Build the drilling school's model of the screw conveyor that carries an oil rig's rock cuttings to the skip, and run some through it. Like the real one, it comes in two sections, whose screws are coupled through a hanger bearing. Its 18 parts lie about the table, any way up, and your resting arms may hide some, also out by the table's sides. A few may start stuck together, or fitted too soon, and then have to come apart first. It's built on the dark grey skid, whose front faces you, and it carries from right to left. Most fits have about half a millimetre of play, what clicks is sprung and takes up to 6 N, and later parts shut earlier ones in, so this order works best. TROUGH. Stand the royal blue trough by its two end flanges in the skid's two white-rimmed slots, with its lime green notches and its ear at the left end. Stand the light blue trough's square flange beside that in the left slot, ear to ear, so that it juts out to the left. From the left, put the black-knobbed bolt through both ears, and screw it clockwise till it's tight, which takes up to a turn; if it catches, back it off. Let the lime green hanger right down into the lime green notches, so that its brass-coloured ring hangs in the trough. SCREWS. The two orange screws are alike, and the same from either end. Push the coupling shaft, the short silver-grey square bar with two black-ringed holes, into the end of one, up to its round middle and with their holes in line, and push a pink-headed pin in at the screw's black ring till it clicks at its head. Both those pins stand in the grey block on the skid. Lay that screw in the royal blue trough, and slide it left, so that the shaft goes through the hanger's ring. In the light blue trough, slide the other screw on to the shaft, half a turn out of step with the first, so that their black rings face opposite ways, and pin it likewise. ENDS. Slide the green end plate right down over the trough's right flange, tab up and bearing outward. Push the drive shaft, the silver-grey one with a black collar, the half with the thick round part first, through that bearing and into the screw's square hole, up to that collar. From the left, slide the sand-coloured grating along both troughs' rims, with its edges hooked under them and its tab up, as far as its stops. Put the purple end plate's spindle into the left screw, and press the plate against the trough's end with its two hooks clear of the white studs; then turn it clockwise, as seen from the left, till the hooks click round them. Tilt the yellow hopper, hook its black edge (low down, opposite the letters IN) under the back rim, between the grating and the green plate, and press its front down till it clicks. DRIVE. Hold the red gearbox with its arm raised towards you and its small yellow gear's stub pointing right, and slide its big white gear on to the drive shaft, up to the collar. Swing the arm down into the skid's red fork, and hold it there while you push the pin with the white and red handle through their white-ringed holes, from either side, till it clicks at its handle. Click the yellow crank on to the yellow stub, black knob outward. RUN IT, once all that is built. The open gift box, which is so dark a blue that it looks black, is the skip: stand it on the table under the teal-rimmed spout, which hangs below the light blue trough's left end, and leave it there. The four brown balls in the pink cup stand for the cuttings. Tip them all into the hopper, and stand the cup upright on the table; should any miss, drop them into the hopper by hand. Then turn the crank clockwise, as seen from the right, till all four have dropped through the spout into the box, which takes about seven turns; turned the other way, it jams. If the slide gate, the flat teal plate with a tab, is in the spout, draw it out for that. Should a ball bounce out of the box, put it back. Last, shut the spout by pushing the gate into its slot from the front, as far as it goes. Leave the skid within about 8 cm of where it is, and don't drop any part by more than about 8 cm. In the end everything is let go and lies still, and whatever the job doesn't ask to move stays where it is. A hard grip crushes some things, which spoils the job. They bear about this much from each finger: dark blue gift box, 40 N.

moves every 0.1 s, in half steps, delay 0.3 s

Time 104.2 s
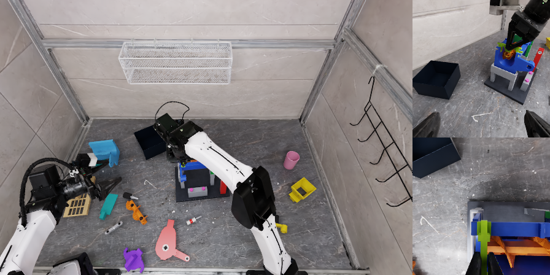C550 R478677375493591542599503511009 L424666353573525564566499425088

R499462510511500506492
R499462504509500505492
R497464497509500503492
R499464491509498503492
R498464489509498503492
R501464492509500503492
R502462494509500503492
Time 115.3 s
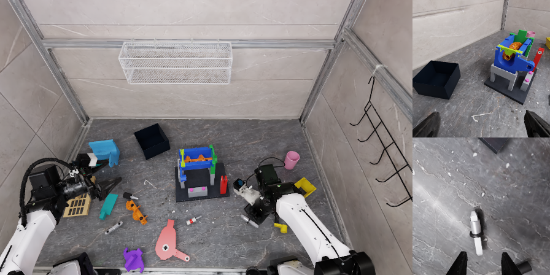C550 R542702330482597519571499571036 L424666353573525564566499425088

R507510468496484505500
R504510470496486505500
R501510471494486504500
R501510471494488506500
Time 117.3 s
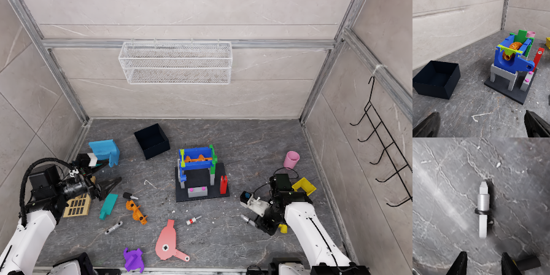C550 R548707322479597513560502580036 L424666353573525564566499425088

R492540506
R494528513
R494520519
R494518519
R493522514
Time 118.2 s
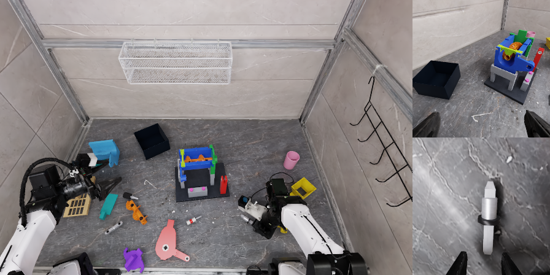C550 R547714321479597511560504580036 L424666353573525564566499425088

R496518511
R496512511
R496506511
R499502510
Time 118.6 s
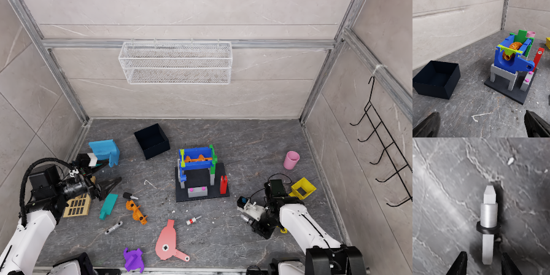C550 R547717322478597512560504580036 L424666353573525564566499425088

R499502508
R500502506
R500502506
R500502506
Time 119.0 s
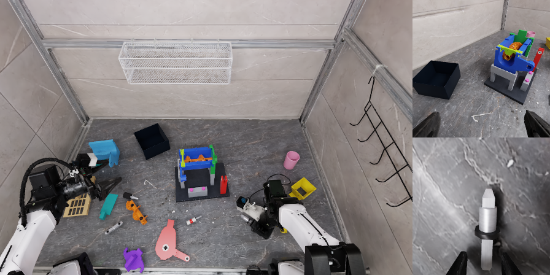C550 R546717323478597512560503580036 L424666353573525564566499425088

R501502504
hold
hold
hold
hold
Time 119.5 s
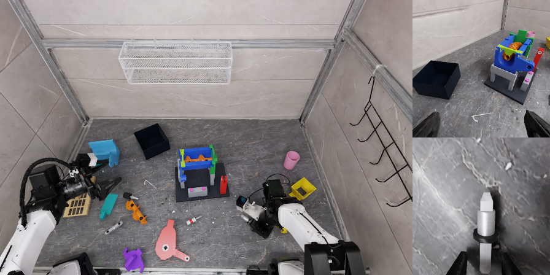C550 R546718323478597513560503580036 L424666353573525564566499425088

R501500498500498500465
R500500500500498500465
R500500500500498500484
R500500500500500500492
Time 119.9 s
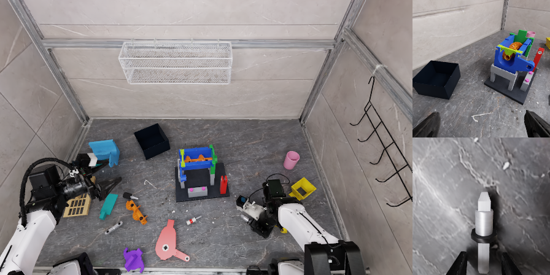C550 R546718324479597513561502579026 L424666353573525564566499425088

R500500500500500500492
R500500500500500500492
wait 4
R500470500
R499440502
R492408529511490498492
R485390556523480495492
R479394569530470493492
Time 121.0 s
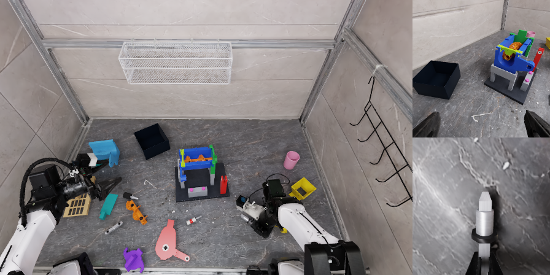C550 R546718324479597513561502579009 L424666353573525564566499425088

R477400573531466489492
R478408577534466488492
R478414583534464488492
R480428584534466488492
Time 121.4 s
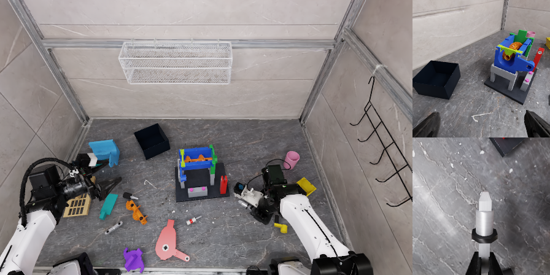C550 R544703332479595522555493583009 L424666353573525564566499425088

R479438586536466487492
R483454568530472491492
R480460576535472491492
R478462588539470492492
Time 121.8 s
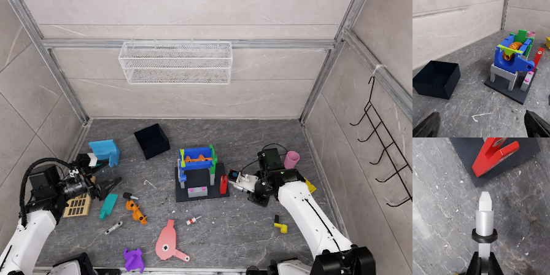C550 R541690344479592533539477589009 L424666353573525564566499425088

R480466576534476493492
R477470585540474495492
R473472592544470494492
R477476579537476496492
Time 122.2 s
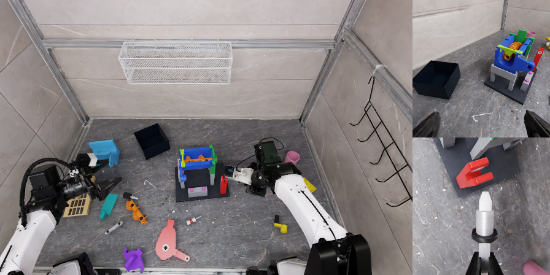C550 R538687353478589540525465591009 L424666353573525564566499425088

R477480579535476495492
R477478573535476497492
R477482573534476499492
R478482564532478500492
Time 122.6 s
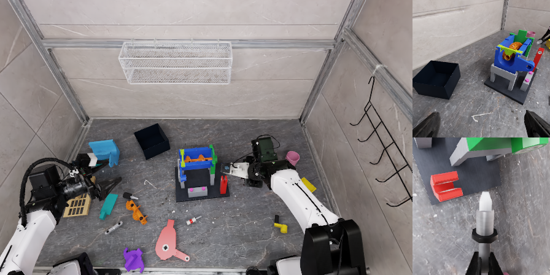C550 R536687364476583550511452587009 L424666353573525564566499425088

R481480557530482500492
R481480549525484500492
R485482537521488501492
R489484532518488502492
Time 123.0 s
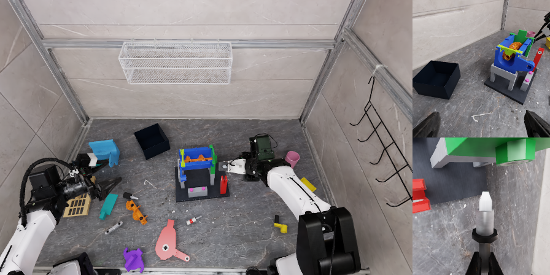C550 R534688372473578556502442582009 L424666353573525564566499425088

R489484532516490501492
R489488532516490501492
R487490532516490501492
R488486528516490503492
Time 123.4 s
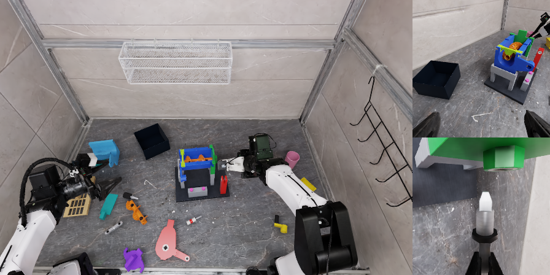C550 R532688376471575560496437577009 L424666353573525564566499425088

R490484522513492505492
R492484516509494503492
R495486513508496503492
R495488513508496503492
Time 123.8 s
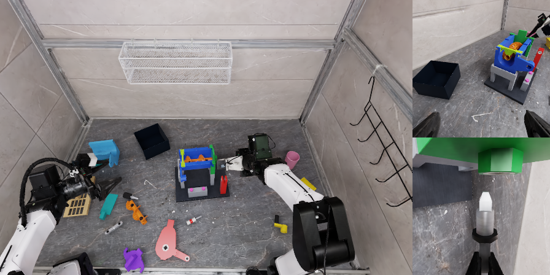C550 R531688378469573561493434575009 L424666353573525564566499425088

R495486513507498504492
R496488511507498504492
R499488510
R500492506
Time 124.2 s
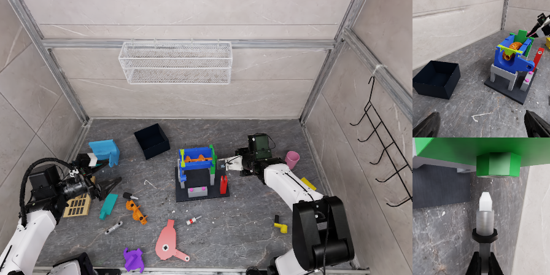C550 R531688379468572562492433574009 L424666353573525564566499425088

R501494504
hold
hold
hold
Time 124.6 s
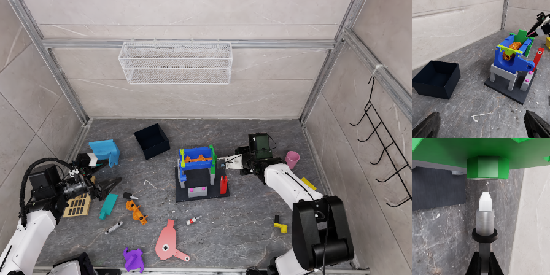C550 R530687380467570563492431572009 L424666353573525564566499425088

R494498500501500496492
R487498500502498494492
R484498499
R485498501
R485498501
R487498502
R485496501
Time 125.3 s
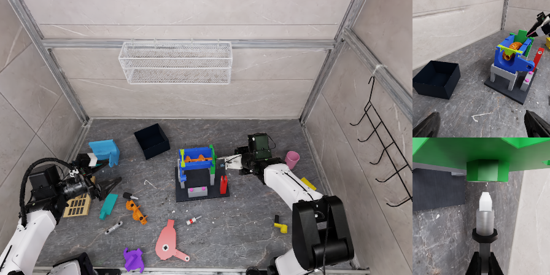C550 R529687380466570563491431572009 L424666353573525564566499425088

R482496502
R480496502
R487496502
R491498501
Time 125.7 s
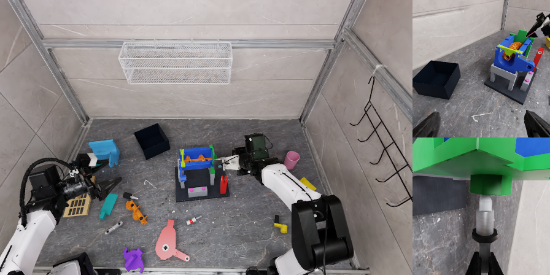C550 R527687380466570563490431572009 L424666353573525564566499425088

R496498501
R496498501
hold
hold
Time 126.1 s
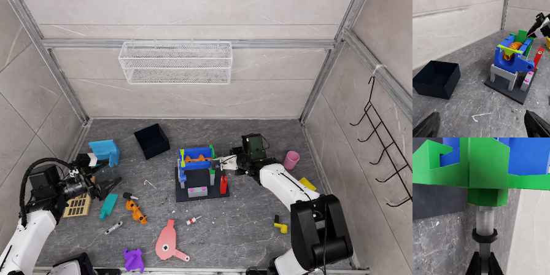C550 R525687380467570563490431571009 L424666353573525564566499425088

hold
hold
hold
hold
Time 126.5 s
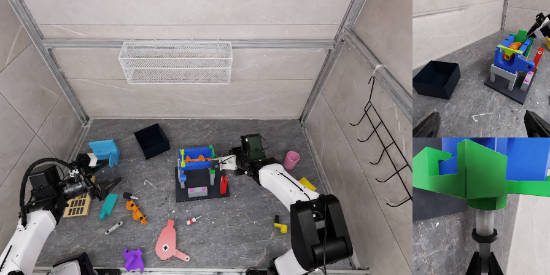C550 R525687380467570563490431571009 L424666353573525564566499425088

hold
R492502497
R484502497
R480502497
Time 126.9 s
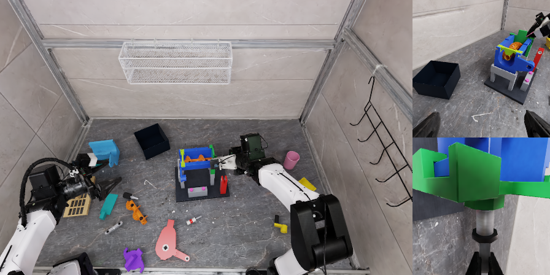C550 R525686380468570564490430571009 L424666353573525564566499425088

R480500497
R484500499499502502492
R486500497
R485502499
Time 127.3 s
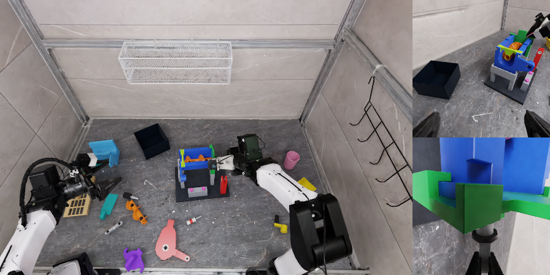C550 R523687380468570564490431571009 L424666353573525564566499425088

R484500499
R487500500
R494500500
hold
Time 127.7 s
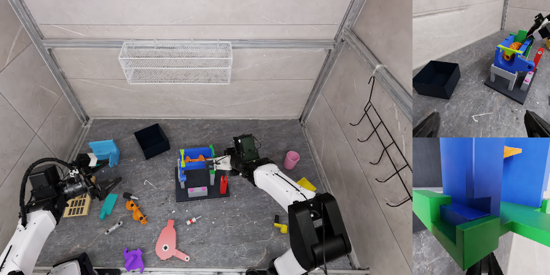C550 R520687379468570564491431572009 L424666353573525564566499425088

hold
hold
R501500503
R508500503500502500492
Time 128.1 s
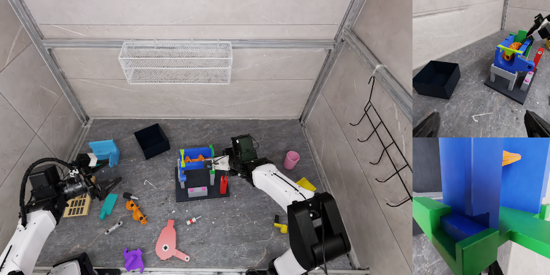C550 R519687379468570564491431572009 L424666353573525564566499425088

R508500503
R506500502
R506500502
R506500502
R506500502
R504500501
hold
R500500500487500500492 L517504489487494506460
R498500499475500498492 L535510478476486515460
R497502497463500496492 L549510468467480523469
R498504493458498498492 L546512469462472525490
R499506491458498500492 L534520476457464526495
R498508489458498500492 L525530477453458526500
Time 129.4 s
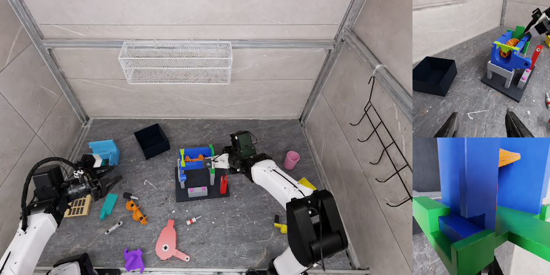C550 R519686380470575559490436576009 L429667351572531563566498425047

R498508489470500500516 L518532479452456528500
R498506489482500502516 L516526478454454531500
R498506489490500503513 L515524480455452531500
R498506487492498504500 L515526480455450533500
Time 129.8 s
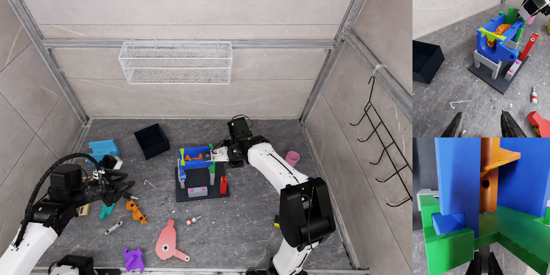C550 R519686380472586543489453587010 L441668344563550560571494430040

R506484477492498504500 L512528479457450534500
R514466467492498504500 L510526476459450534500
R519448462493498502500 L512522472461452533500
R522432459 L514520471463454534500
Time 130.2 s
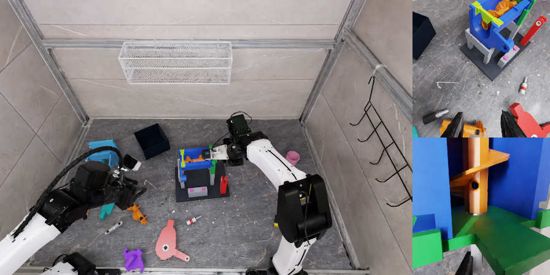C550 R519686380472587540489455589024 L450671339548571552580490441040

R528438455499504516500 L517526470462456536500
R536456449499508529500 L517528468462458536500
R542474445495514540500 L518536466462458536500
R535486447493516546500 L517540462462460536500
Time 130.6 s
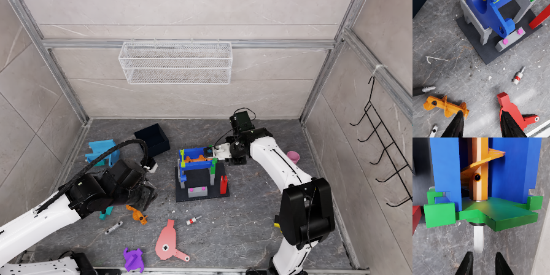C550 R521680377471588539491457590024 L458674334528587541589492455040

R524486455496514547500 L515554461465464535500
R515482461498512548500 L513564462467468533500
R507480467501508540500 L505558468474474527500
R505480472502506537500 L504562470475478523500
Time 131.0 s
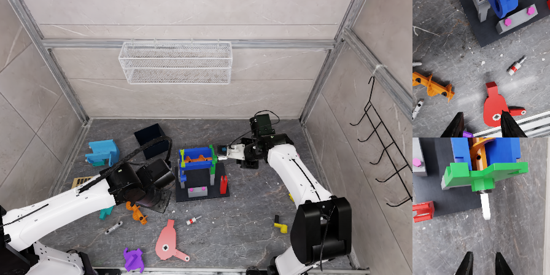C550 R529676372463584541505458591024 L465679330512595528595497468040

R505482472503506535500 L507566473478480520500
R510484470500508536500 L513576475479482518500
R505486474501504528500 L509560480484486516500
R508482469501506534500 L505534487490492509500
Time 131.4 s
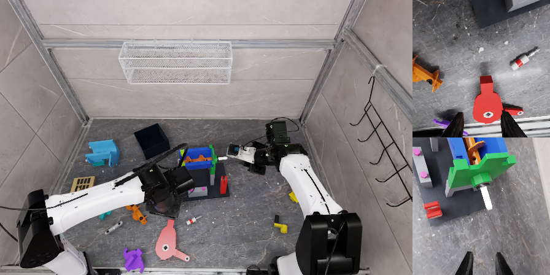C550 R534674368451575544522461590024 L470690326496599512598506481040

R514482465501508540500 L496512492496494507500
R526482456500514549500 L493504496498496506500
R526476456502514551500 L491502495500498506500
R519474456503514554500 L491502497499498508500
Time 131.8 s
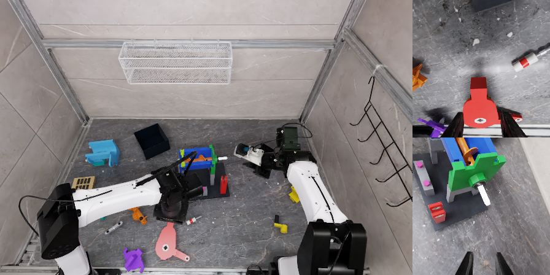C550 R537673365444568548533466588024 L472699324491599504599510486040

R519472458503512554500 L491502497499500508500
R519474458503512554500 L491502497499500508500
R515474461504510550500 L491502497499500508500
R505478468503504541500 L490500499500500506500
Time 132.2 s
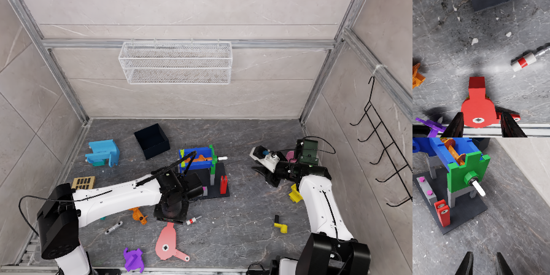C550 R544672360437554555551475583024 L472699323491600504599509487040

R501478471505502535500 L492500499
R500480475504502531500 L494500500
R503486473504502527500 L497500501
R498488476504500520500
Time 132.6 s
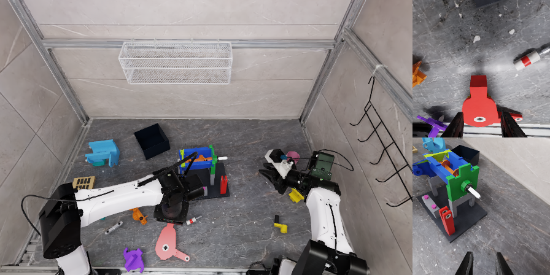C550 R549670356433542561562486577024 L472699323489599503599511487040

R497490478502500520500
R500492477502500520500
R501492477501502522500
R501494477502502520500
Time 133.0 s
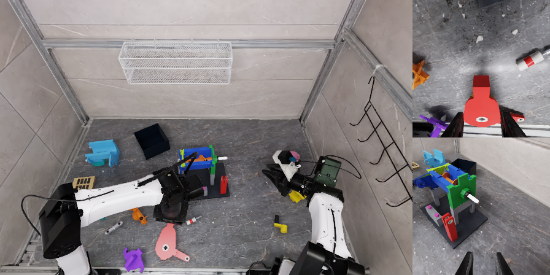C550 R551668354431533564566493575024 L471699323488599503598513487040

R496494480501500515500
R493496483503498510500
R490496486502496507500
R490500486502496505500
